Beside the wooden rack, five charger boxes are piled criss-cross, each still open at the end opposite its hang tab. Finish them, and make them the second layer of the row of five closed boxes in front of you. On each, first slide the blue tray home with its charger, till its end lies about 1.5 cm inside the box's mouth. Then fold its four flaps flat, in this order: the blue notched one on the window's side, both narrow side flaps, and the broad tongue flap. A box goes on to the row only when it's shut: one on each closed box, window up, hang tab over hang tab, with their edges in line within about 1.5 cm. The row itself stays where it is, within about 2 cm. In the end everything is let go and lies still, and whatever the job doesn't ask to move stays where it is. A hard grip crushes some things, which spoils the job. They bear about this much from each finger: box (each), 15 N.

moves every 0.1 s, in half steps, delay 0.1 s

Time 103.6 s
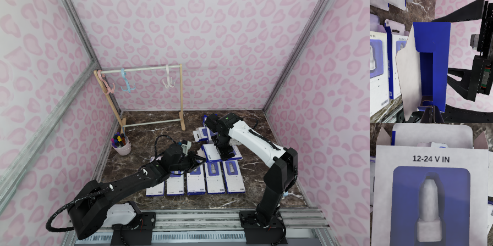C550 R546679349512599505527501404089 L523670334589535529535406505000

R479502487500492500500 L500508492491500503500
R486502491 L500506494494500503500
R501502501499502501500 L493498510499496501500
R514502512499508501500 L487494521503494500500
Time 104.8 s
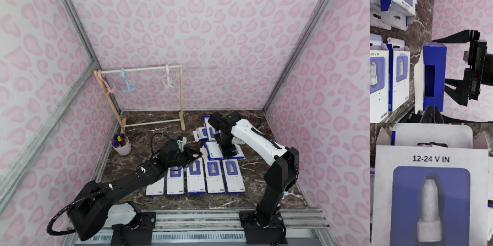C550 R550679351512599504521501402089 L519668341588532537532405505000

L499496501
L499496501
hold
hold
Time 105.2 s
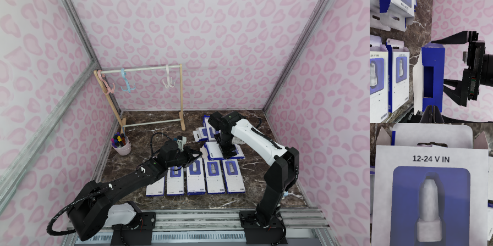C550 R550679351512599504521501402089 L519668342587531537532405504000

hold
hold
hold
hold
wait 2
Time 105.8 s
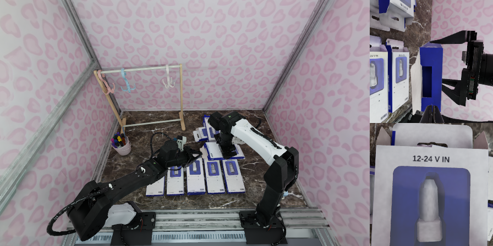C550 R550679351512599503521501402089 L519668342588531537532405504000

R494500497 L492518500497498508500
R490500495500498500500 L482536501494498517500
R486500491500494500500 L472560494489500527500
R482500490500494500500 L466576485483502535500
R469498479500488500500 L474578472479504533500
R458498473500484500500 L480572464477506530500
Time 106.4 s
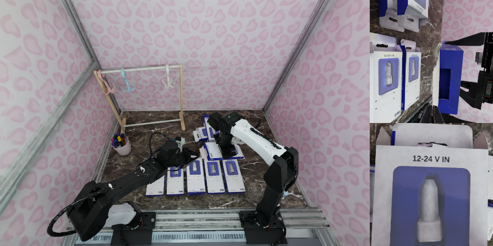C550 R549679351512599504523501403089 L516674341584541536541409507000

R456500471500482500500 L492546466481504518500
R460498472500484500500 L504526469484504509500
R481500485500492500500 L513498482494502497500
R497500497500500500500 L517476498502498490500
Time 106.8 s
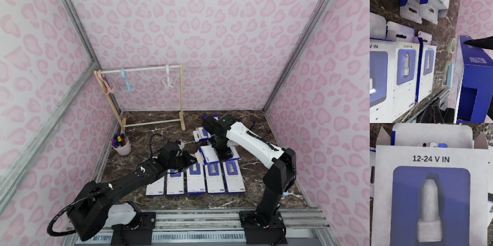C550 R543679347512599505531501405089 L515679338582549531548413511000

R511500506500504500500 L518460510506496483500
R517500509500506500500 L521446516509494478500
R515500507500506500500 L521444513508494476500
R510500505 L522446509506496475500
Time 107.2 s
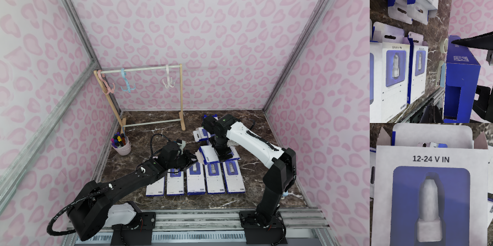C550 R544679348512599505530501404089 L517675339584542533542410509000

R496500496 L521460499502498482500
R489500491500496500500 L520472492499500487500
R483500485500492500500 L515488486496502493500
R481500483500492500500 L512498486493502498500
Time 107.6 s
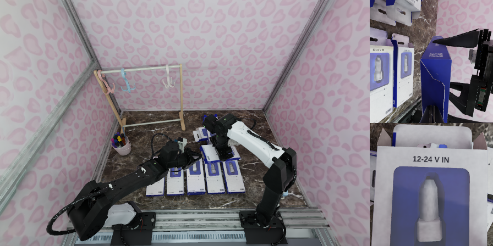C550 R544679348512599505529501404089 L519670340587535534535406507000

R482500484500492500500 L506502489494500500500
R486500488 L505504490493500501500
R493500493 L503504494
R496500493 L503504494
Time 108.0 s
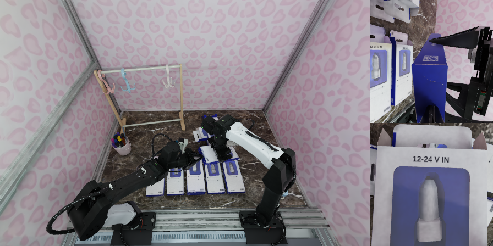C550 R543679347511599505531501405089 L520670339588535533534406507000

R496500493 L503504494
R496500493 L503504494
R496500493 L503504494
R496500493 L502504496
R494500494 L502502496
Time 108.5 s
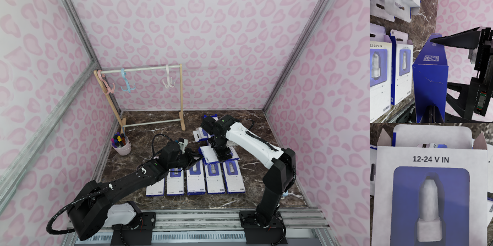C550 R543679347512599505532501405089 L520670338588535533534406508000

R494500494
R494500497
R494500497
R494500497
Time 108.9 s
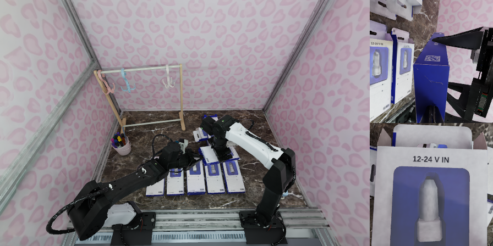C550 R543679346513599506532501405089 L520671338587536532535407510000

R494500497
R494500497
R496500498
R496500498
R496498498
R496498498
R496498498
R496498498
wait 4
L494496500503500497500
R497498500501496501500 L490496498
R494498503504482502500 L473494492507496496500
R493498504507468499500 L459496486507494496500
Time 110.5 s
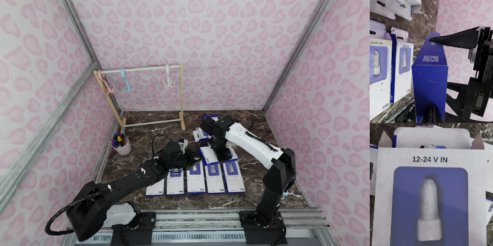C550 R542679346512599505532501405089 L520670338588536532534407510000

R491502503516438493500 L437498483509490495500
R499508501524414488500 L423498488510486493500
R506516497535390478500 L428506494509484495500
R510518502543374473500 L444512496506488497500
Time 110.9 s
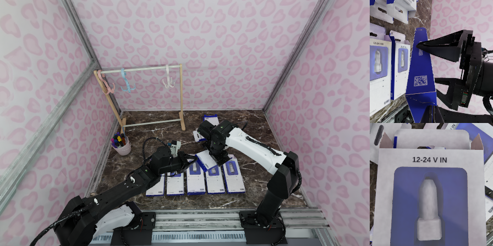C550 R536680341503599511560507420089 L511666334588529538529404505000

R511532506552374467500 L469518499500492500500
R511546509555376465500 L482524504
R518564513550400466500 L490524504
R521572519546420470500 L491522503
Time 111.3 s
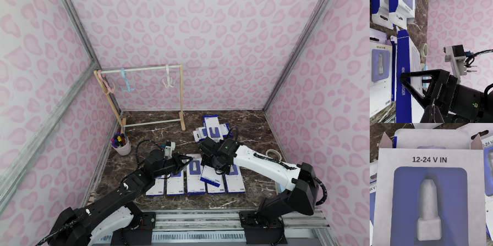C550 R535688333497597526596510474089 L507665334587526542526404504000

R523560528537450476500 L491522503
R523542533532472481500 L491522503
R519514540527488485500 L493518504
R522500540524498488500 L497508503
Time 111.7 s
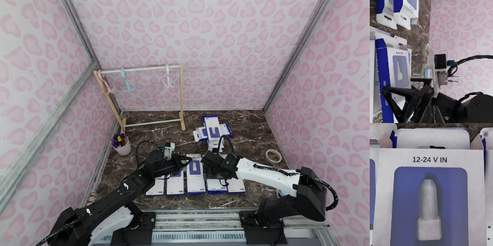C550 R537700329495595532600504504089 L506667334587527542527404505000

R524494537522502488500
R529496533519506488500
R530496532517506486500
R530496532516506485500
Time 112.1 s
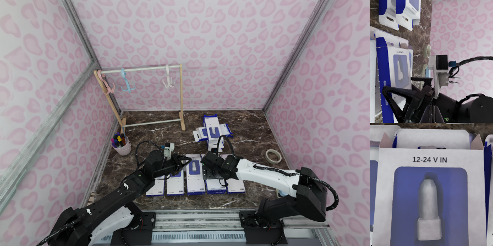C550 R536700330493594534600505506089 L506668334586527543528404506000

R530496532516506485500
R530496532516506485500
R529498528515506486500
R525498523513506488500
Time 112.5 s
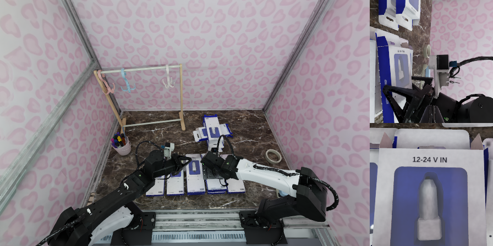C550 R536699331494593535600504507089 L506668334586527543528404506000

R521500519510506490500
R512500513507504493500
R507500507
R503502503
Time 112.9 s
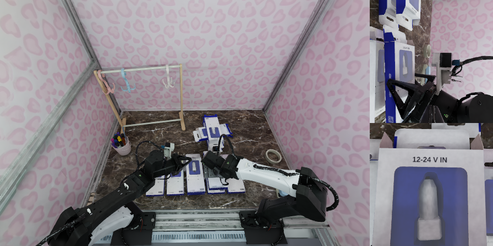C550 R539699334499591541600499505089 L506668334586527543528404506000

hold
R500504497
R500504497
R500504497
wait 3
R497504500503502503500
R497508503506502503500
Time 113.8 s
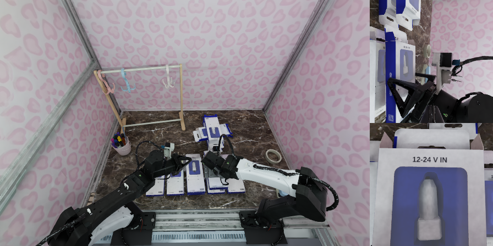C550 R539699334500591541600498505089 L506668334586527543528404506000

R497518503508502503500
R497522503511502503500
R496524504510502502500
R491524503508500503500
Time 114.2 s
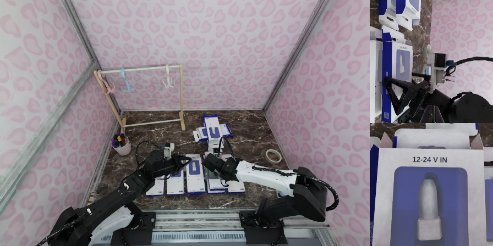C550 R541703334501590543600497504089 L506668334586527543528404506000

R490520504506500503500
R491522503
R493514501
R493508501
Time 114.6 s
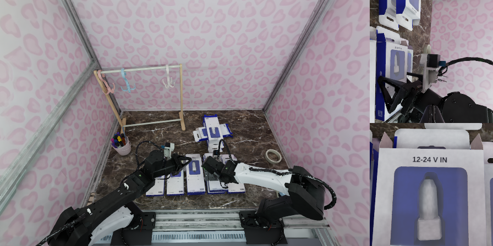C550 R541708334501590544600497504089 L506668334586527543528404506000

R494502500
R496500498
R496500498
R496500498
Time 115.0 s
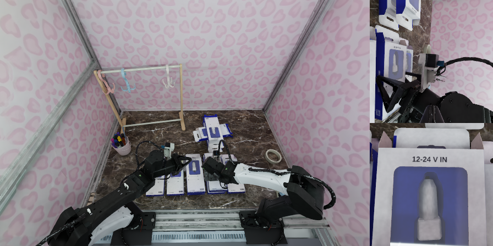C550 R541708334500589545600498504089 L506668334586527543528404506000

R497500497
R497500497
R497500497
hold
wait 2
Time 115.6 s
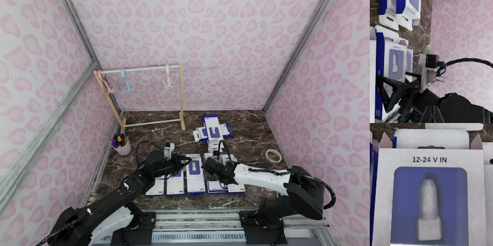C550 R540708334500589546600498503089 L506668334586527543528404506000

hold
hold
hold
R499500499499500499509
R499500499499500499509
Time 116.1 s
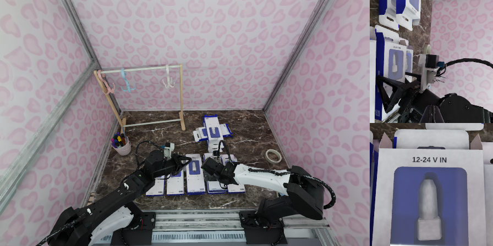C550 R540708334500589546600498503090 L506668334586527543528404506000

R499500499499500499506
hold
R501496501
R500492503501500501500
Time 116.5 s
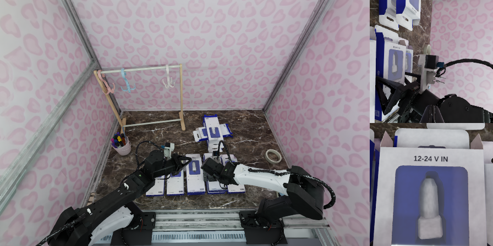C550 R540709334500589546600498504097 L506668334586527543528404506000

R498478507504502507500
R497466511507502510500
R497446514511502517500
R495432515515500522500
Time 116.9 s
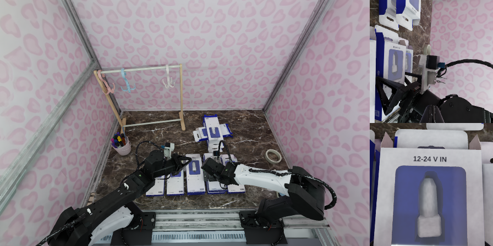C550 R540708334500589546600498504097 L506668334586527543528404506000

R488422531514498520500
R485422545512498516500
R472424581507494507500
R464426611504492502500
